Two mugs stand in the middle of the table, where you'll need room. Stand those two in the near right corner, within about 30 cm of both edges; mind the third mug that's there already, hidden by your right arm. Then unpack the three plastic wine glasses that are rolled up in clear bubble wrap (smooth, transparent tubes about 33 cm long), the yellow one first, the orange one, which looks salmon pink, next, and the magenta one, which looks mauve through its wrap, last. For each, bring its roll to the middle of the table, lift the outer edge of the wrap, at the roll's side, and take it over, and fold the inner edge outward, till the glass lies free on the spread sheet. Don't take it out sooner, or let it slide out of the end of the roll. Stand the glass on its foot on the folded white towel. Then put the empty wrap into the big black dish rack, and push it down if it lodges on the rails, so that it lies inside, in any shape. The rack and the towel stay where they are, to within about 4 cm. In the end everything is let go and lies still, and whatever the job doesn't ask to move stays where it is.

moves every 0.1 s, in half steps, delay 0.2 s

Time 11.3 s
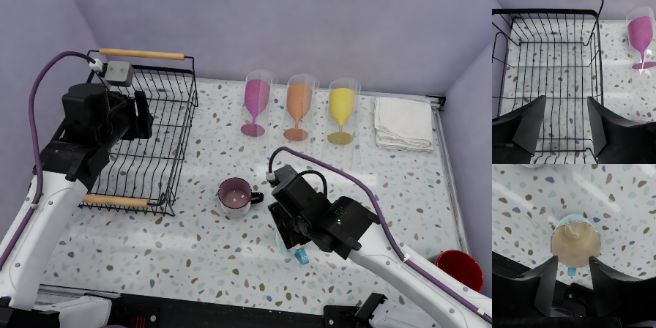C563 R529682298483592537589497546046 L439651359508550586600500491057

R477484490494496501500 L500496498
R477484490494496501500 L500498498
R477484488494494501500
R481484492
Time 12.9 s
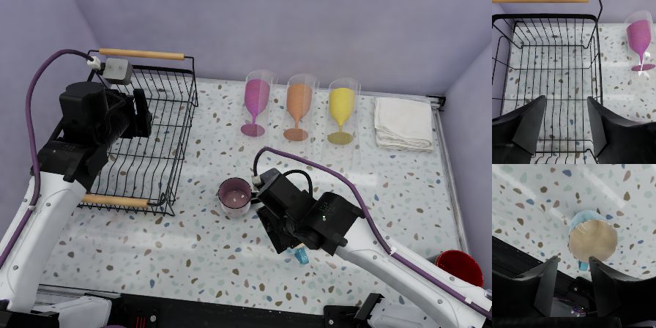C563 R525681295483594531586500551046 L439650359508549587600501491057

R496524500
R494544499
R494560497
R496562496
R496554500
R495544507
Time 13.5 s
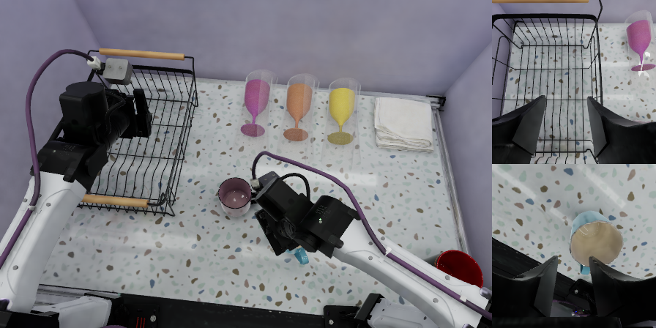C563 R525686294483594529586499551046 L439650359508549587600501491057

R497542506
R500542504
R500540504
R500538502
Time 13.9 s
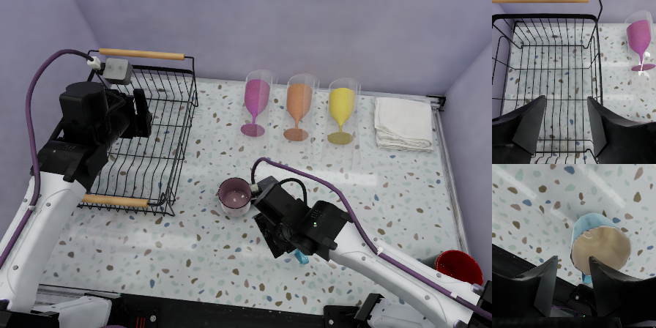C563 R524690295482594530586500551046 L439650359508549587600501491057

R502538502
R502536502
R504530502
R504524502
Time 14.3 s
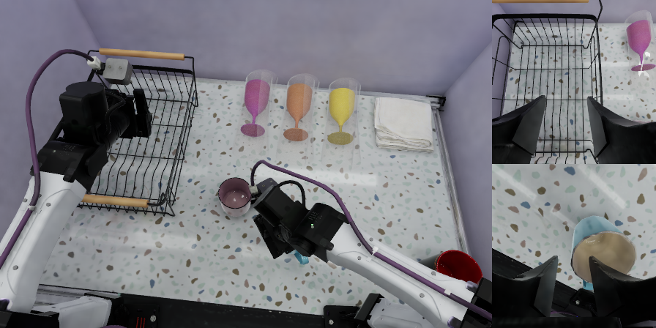C563 R523693295482594530586500551046 L439650359508549587600501491057

R504520500
R506520499
R506520497
R506518497
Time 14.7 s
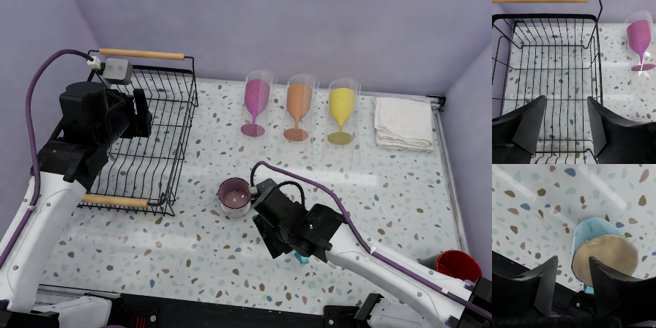C563 R523694295481593531586500551046 L439650359508549587600501491057

R504510502
R500502502
hold
hold
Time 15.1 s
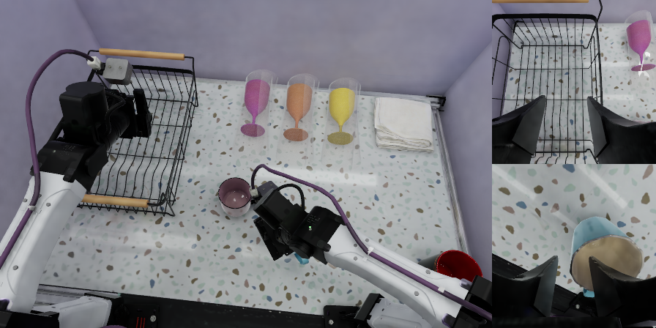C563 R524696295482594530586500551046 L439650359508549587600501491057

hold
hold
R502500502500502500460
R502500502500502500460
R502500502500502500467
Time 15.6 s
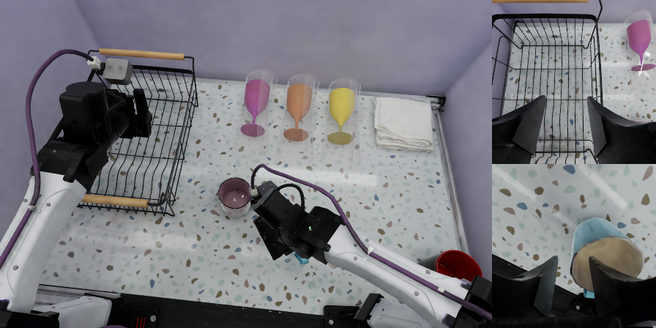C563 R523696295482593531586500551034 L439650359508549587600501491057

R504500500500500498495
R504500500500500498495
R504500500500500498495
R512462499
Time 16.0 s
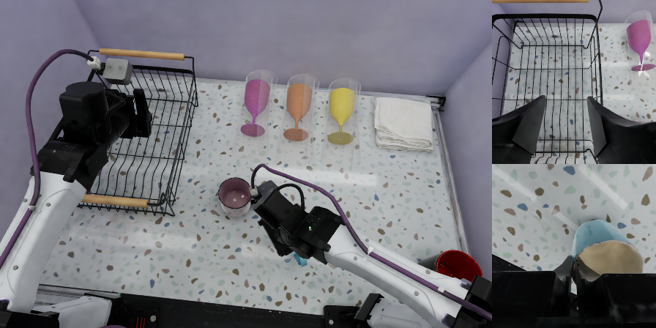C563 R523696295482593531586500551006 L439650359508549587600501491057

R520424496
R549424491500504498495
R568428492504506504495
R585448490507508505495
R597468483504506502495
R598488475498504498495
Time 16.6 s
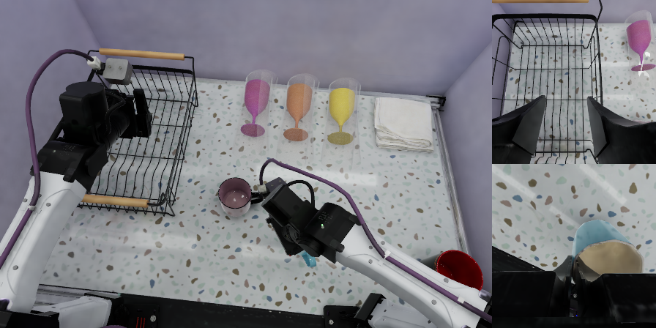C563 R531688294483593533589500546006 L439650359508549587600501491057

R598496473496502498495
R568496480
R564492480498496502495
R564492480500494502495
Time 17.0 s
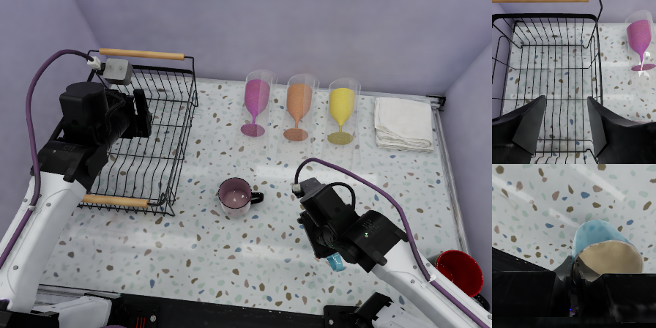C563 R547687291487593533592499538006 L439650359508549587600501491057

R578494479500498502495
R563494482
R560494478500494502495
R562496480498490502495
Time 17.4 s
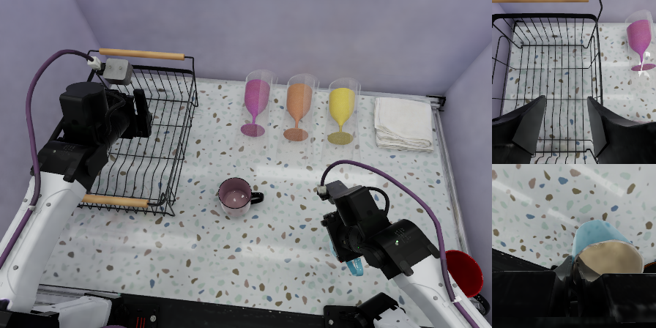C563 R559686289489593535594499533006 L439650359508549587600501491057

R576498479498494502495
R559494483500492502495
R553494481500486502495
R555496483500484504495
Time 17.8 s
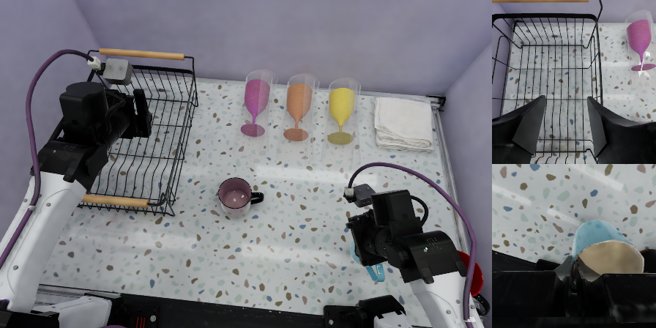C563 R571686287492594534597498526006 L439650359508549587600501491057

R567496484503490506495
R555494489504488504495
R532508493504482504495
R514518499506478503495
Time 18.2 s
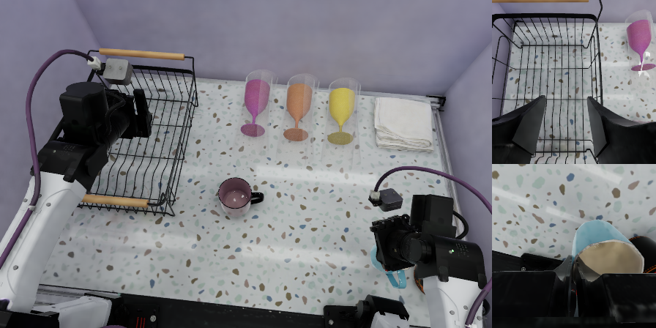C563 R583687283494594533598499521006 L439650359508549587600501491057

R512524503507482505495
R513522507508488503495
R508516517512488503495
R502512522514488501495
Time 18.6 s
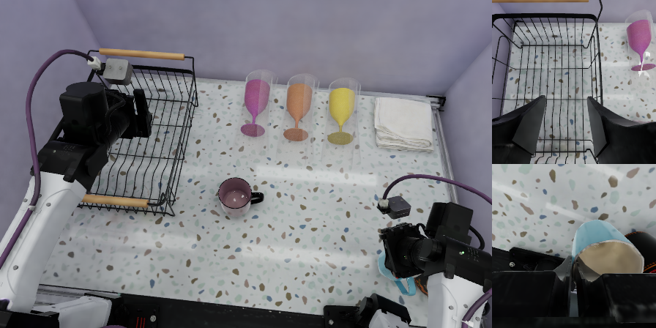C563 R585691280491595530597501525006 L439650359508549587600501491057

R498512524514490503495
R498510524514492503495
R500510524512492503495
R500510522512494503495
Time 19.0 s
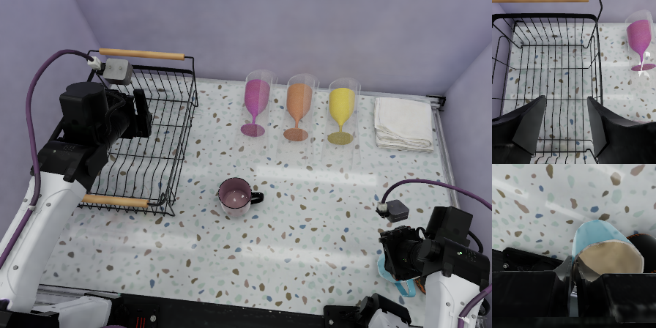C563 R585694280490595529596501528006 L439650359508549587600501491057

R500506522512494501495
R498500522512494501495
R498498520512494501495
R498498518510494503495
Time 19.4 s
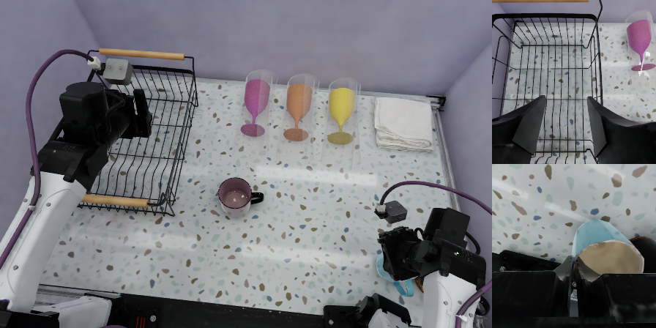C563 R586696281491595531596501528006 L439650359508549587600501491057

R498498518510496503495
R496498518510494503495
R498496518510494503495
R497496514508496503495
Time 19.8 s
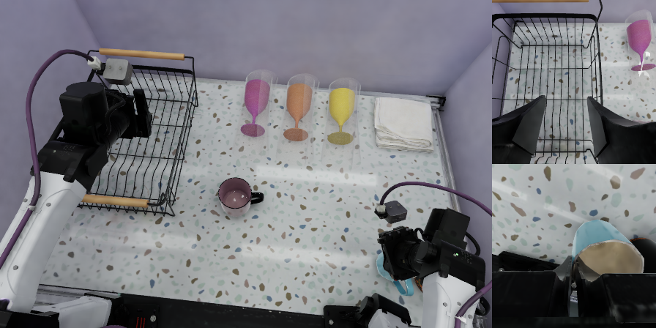C563 R586696282490594532596500529006 L439650359508549587600501491057

R497496510506498501495
R498496504
hold
hold
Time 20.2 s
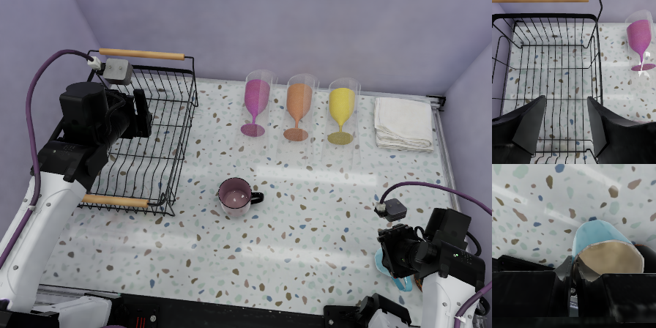C563 R585696284489593535595500530006 L439650359508549587600501491057

hold
R500500498498500500531
R500500498498500500531
R500500498498502500527
R500498496
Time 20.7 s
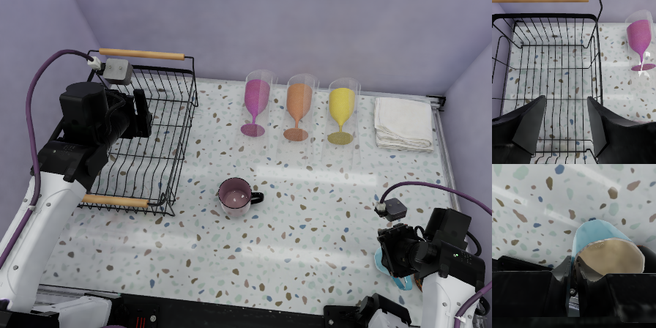C563 R586696284489593536595500530034 L439650359508549587600501491057

R500498496
R500498496
R500498496
R500498496
R500498496
R500498496
R500498496
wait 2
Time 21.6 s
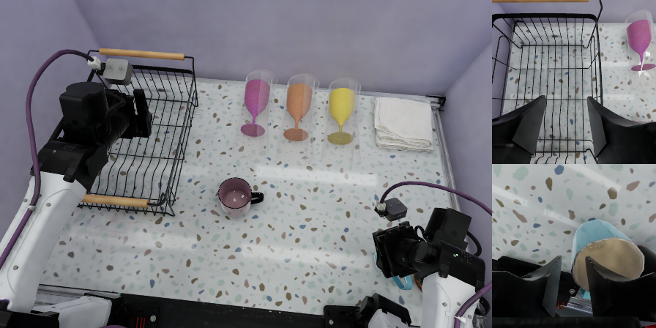C563 R585696284489593535595500530036 L439650359508549587600501491057

hold
hold
hold
hold
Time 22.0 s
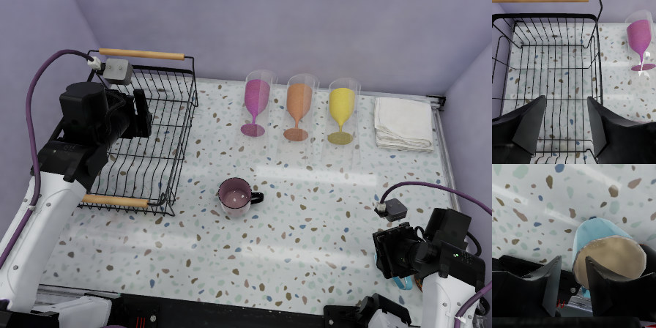C563 R585696283489593535596500530036 L439650359508549587600501491057

hold
R498456502
R494414503
R465416515500496500509
R435450518496492502509
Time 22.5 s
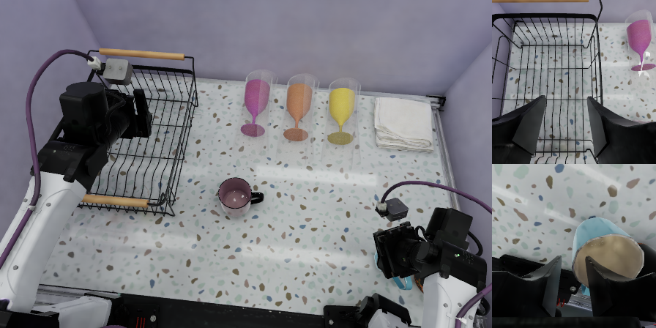C563 R586690284490593537596499529036 L439650359508549587600501491057

R415494510488492505507
R417508510488500505500
R424506523492508503500
R423504535498510500500
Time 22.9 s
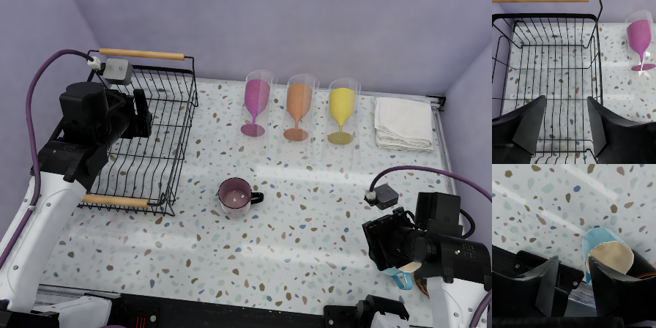C563 R574683287485593535592499540044 L439650359508549587600501491057

R443502539502512500500
R440500546506512499500
R436498550508510499500
R421498555510506499500
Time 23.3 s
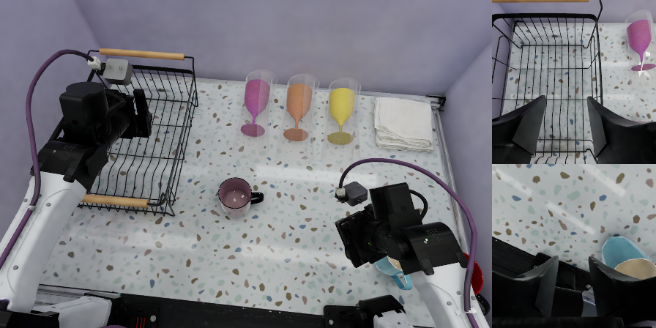C563 R564685289485595529591502541044 L439650359508549587600501491057

R434498548510504501500
R434498550510506503500
R430498549510504503500
R415496554510500503500
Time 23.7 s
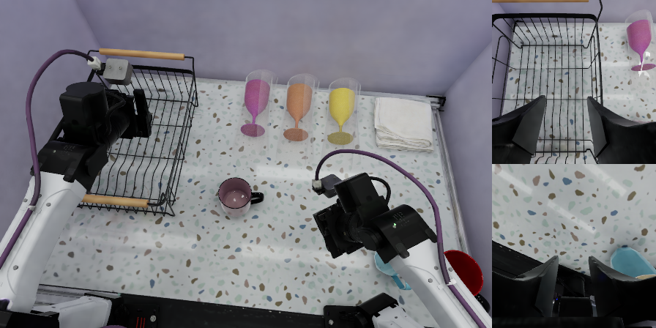C563 R553685293485595528590501543044 L439650359508549587600501491057

R428498545510500503500
R430500547510502503500
R428498547510502503500
R410498552510498501500
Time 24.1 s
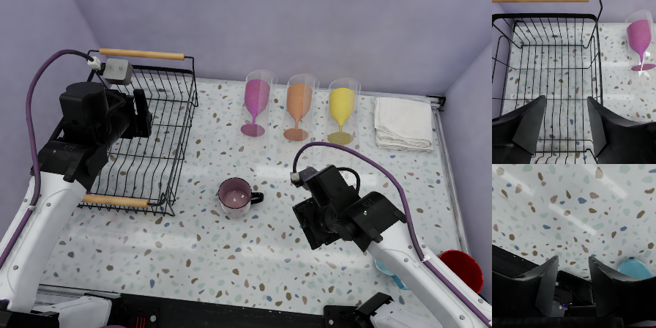C563 R543685298485595528589501545044 L439650359508549587600501491057

R426500545508498503500
R426502543508498503500
R428500543508498503500
R410498546508496503500
